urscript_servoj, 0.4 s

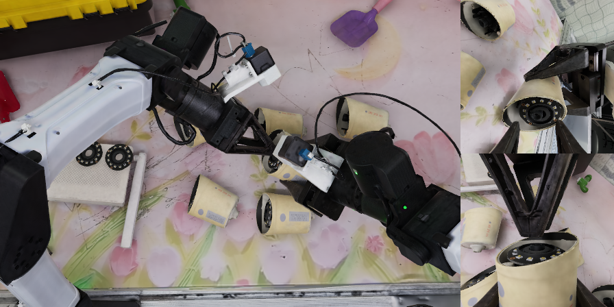R joints 43 71 29 6 -8 -20, 236 -41 118, 47 66 -59, 87 -46 19, 62. L joints -29 104 75 -48 54 14, 258 12 151, -29 -78 -56, -61 -30 74, 40. Camera -5 2 861, 33 8 -94, 3 -100 -7
servoj([0.7479, 1.2368, 0.4995, 0.1044, -0.1404, -0.3561]) # right
rq_move(85) # right
servoj([-0.5113, 1.8102, 1.3017, -0.8411, 0.9424, 0.2362]) # left
rq_move(147) # left

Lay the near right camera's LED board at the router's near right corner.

servoj([0.7479, 1.2363, 0.4995, 0.1044, -0.1390, -0.3562]) # right
rq_move(197) # right
servoj([-0.5381, 1.8058, 1.2577, -0.7600, 0.9485, 0.1909]) # left
